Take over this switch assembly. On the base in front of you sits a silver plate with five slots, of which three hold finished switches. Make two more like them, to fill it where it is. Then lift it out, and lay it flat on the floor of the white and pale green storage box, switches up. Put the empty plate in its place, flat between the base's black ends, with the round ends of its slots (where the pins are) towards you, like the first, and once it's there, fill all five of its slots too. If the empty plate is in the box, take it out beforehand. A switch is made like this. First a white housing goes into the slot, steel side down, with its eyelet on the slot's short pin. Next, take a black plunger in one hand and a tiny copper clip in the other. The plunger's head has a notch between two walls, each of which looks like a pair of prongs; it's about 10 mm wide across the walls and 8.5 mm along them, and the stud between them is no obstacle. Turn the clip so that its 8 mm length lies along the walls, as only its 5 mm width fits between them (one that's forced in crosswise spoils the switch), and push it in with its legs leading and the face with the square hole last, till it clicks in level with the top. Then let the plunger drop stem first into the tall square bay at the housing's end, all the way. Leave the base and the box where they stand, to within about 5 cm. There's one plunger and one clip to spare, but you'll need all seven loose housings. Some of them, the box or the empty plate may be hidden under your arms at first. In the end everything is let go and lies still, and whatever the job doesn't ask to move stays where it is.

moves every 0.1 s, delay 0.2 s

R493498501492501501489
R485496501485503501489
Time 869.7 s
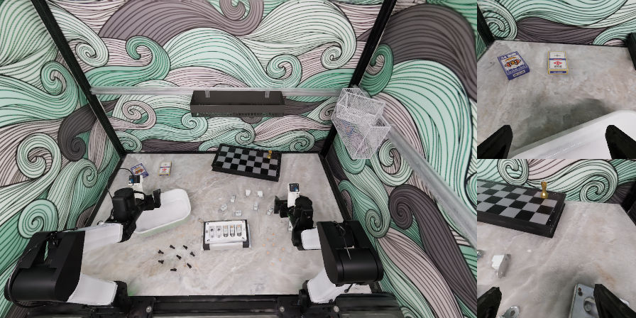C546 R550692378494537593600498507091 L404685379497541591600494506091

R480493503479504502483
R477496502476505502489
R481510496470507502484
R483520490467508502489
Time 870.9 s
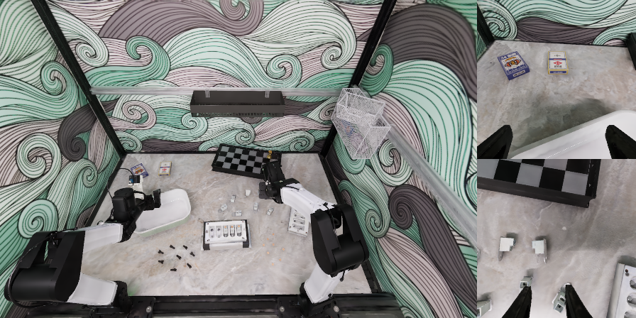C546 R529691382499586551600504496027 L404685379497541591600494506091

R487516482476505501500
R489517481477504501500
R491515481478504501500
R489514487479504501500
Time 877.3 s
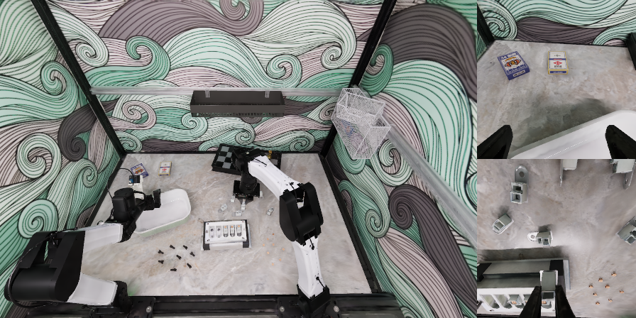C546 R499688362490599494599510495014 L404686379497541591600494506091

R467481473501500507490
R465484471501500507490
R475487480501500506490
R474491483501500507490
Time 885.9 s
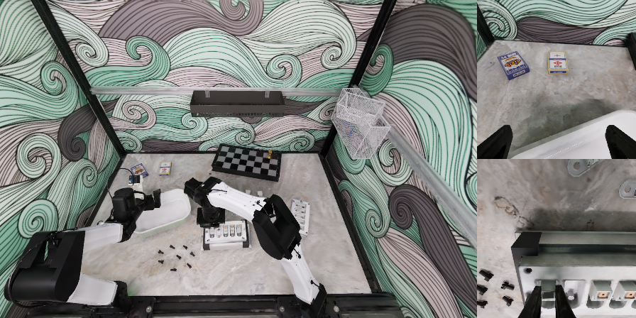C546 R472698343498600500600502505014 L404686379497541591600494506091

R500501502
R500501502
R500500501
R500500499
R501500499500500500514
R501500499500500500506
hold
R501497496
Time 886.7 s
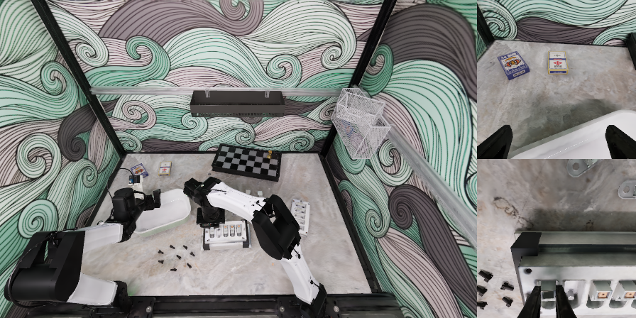C546 R472699344498600502600502505023 L404686379497541591600494506091

R499496495
R499497495
R500497495
R502491494497500501500
R504486492497500500500
R504481493497500499500
R504475493
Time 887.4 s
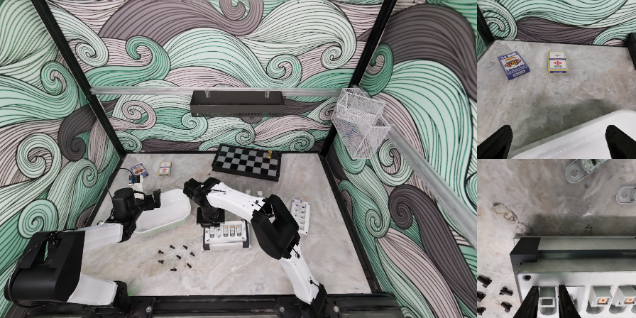C546 R473699344499600502600501505020 L404686379497541591600494506091

R500471497
R498471499500500502500
R508474508
R518478517500499502500
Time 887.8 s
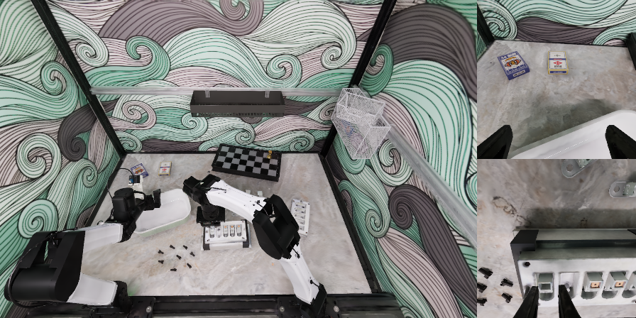C546 R473694343500600501600500505020 L404686379497541591600494506091

R528483523
R535486530501498502500
R533487527501496502500
R532491524501495502500
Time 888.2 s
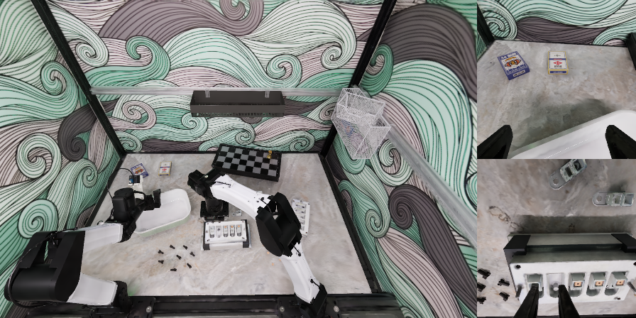C546 R480693350501600500600499503020 L404686379497541591600494506091

R531495523501494502500
R529498523501494502500
R526502523502494502500
R521506520502494502500
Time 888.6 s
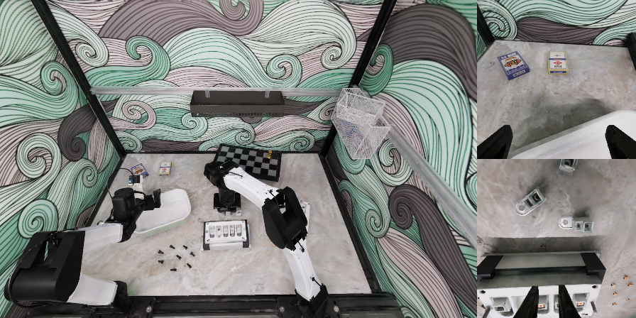C546 R490695358502600498600498504020 L404686379497541591600494506091

R517510517502494502500
R513510515502495502500
R509506512502496502500
R505507509502497501500
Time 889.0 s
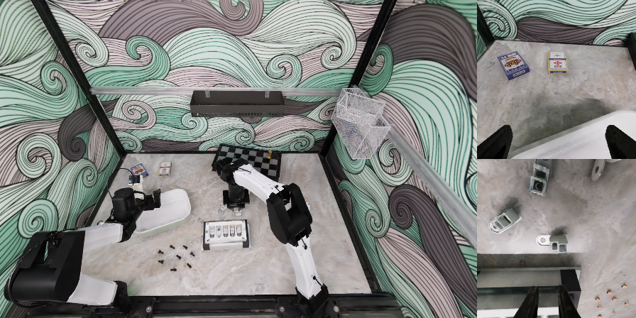C546 R497698363501600499600499507020 L404686379497541591600494506091

R503509507501497501500
R503510505
R504510505
R504511505
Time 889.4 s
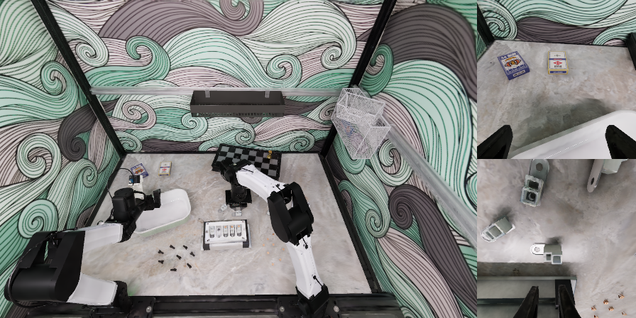C546 R498701365500600500600500509020 L404686379497541591600494506091

R504511505
R504511505
R503509504
R503505504
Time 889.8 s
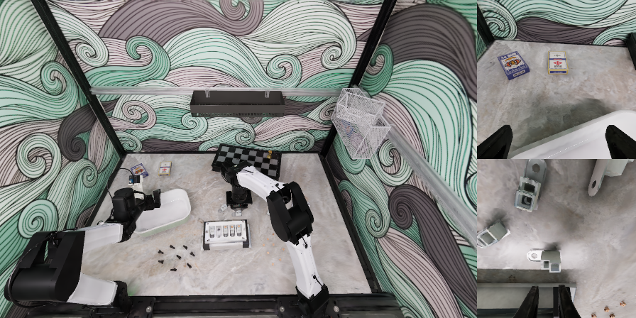C546 R499704366500600500600500509020 L404686379497541591600494506091

R502503503
R502502502
R503502502
R503502502
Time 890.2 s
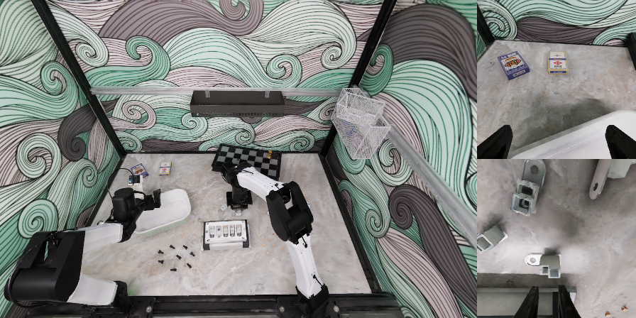C546 R498704366500600501600500509020 L404686379497541591600494506091

R503502501
hold
hold
hold
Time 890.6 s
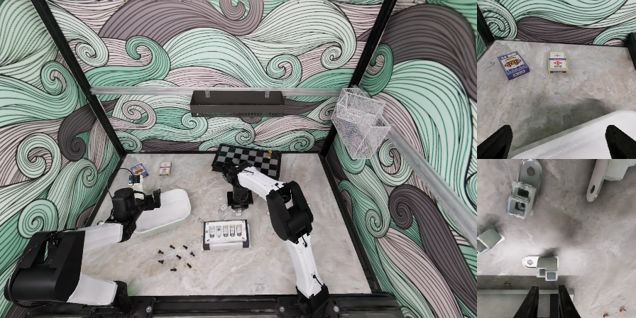C546 R499705367500600500599500510020 L404686379497541591600494506091

hold
R501501501
R502503502500501500500
R502506502
R502508501
R501507500
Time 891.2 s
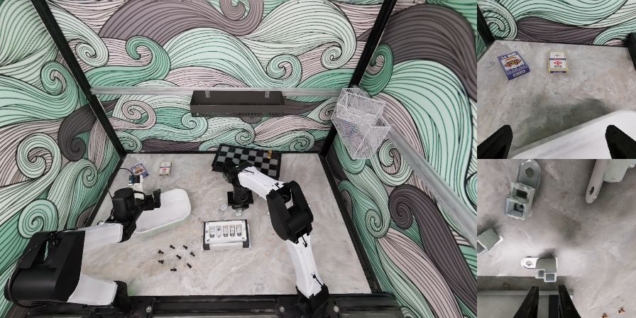C546 R500706367500600500600500510020 L404686379497541591600494506091

R500507501
R499507502
R499507502
R500505501
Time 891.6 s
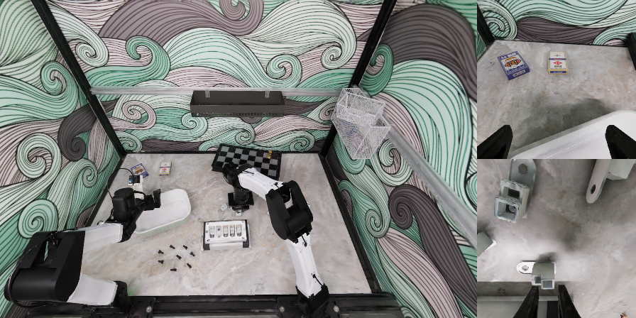C546 R500708367500600500600500510020 L404686379497541591600494506091

R500502501
hold
hold
hold
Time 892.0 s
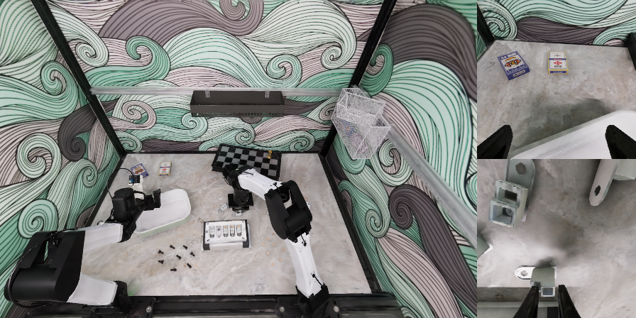C546 R500709367500600500600500510020 L404686379497541591600494506091

hold
R500500500500501500480
R500499500500501500480
R500499500500501500488
R500499500500500500488
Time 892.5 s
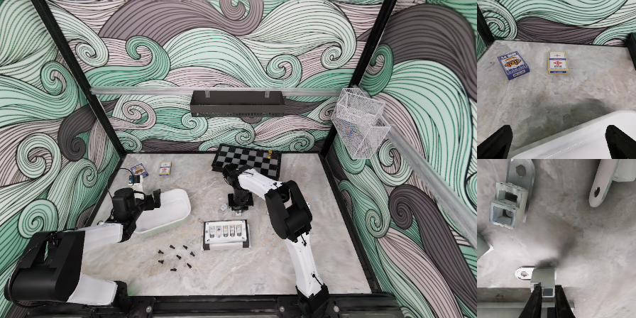C546 R500709367500600500600500510013 L404686379497541591600494506091

R500499500500500500488
R500497497499500500490
R501494494498500500490
R501484494498493501490
R500474494499485502490
R499465493500478504490
R495456497502474506490
R492449497504472508490
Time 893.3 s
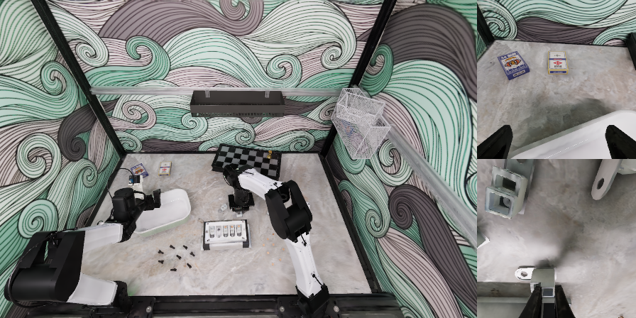C546 R501708365501600496598500519013 L404686379497541591600494506091

R490448497505471508490
R489451492505471508490
R488453490504471508490
R485456487504470508490
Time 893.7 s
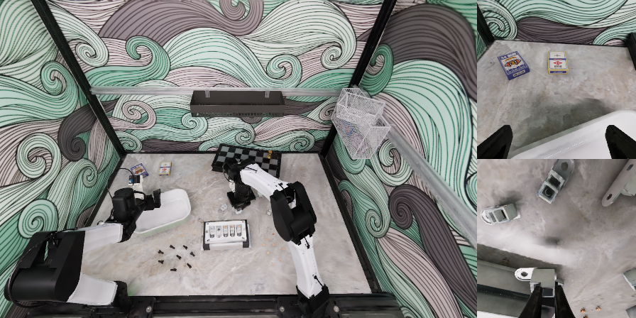C546 R499696364495600498589505545013 L404686379497541591600494506091

R482456486505470508490
R479459482505470508490
R474461479506469509490
R473465477506469509490
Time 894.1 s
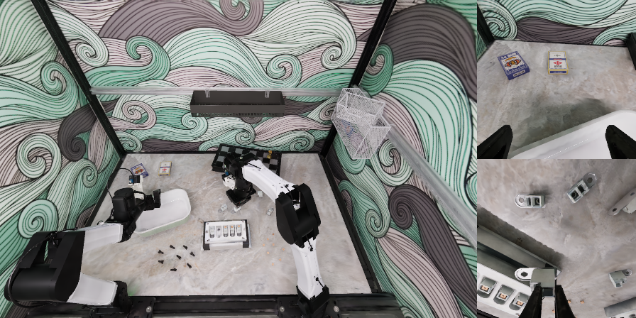C546 R497689362491600498577508564013 L404686379497541591600494506091

R473468476506469508490
R473474475505470508490
R473479473505470508490
R474485472504470508490
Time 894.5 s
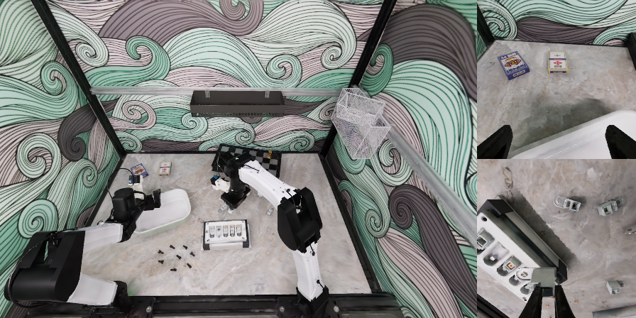C546 R491684355487599498555509583013 L404686379497541591600494506091

R474491471504470508490
R480492479503478507490
R481495483504480508490
R483496486504481508490
